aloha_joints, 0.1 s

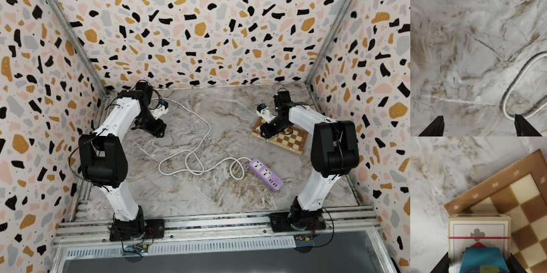R joints 3 104 70 -40 -8 -24, 384 -258 56, 26 16 -95, 48 -88 -1, 53. L joints -8 105 90 -66 4 26, 370 242 128, 13 -9 -99, -55 -83 0, 72. Camera -155 40 879, 54 -1 -84, -5 -100 -2
[-0.138, 1.833, 1.564, -1.158, 0.070, 0.448, 0.76, 0.047, 1.819, 1.220, -0.697, -0.144, -0.425, 0.56]

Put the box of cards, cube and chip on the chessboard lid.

[-0.138, 1.833, 1.564, -1.158, 0.070, 0.448, 0.76, -0.075, 1.797, 1.251, -0.730, -0.221, -0.596, 0.44]
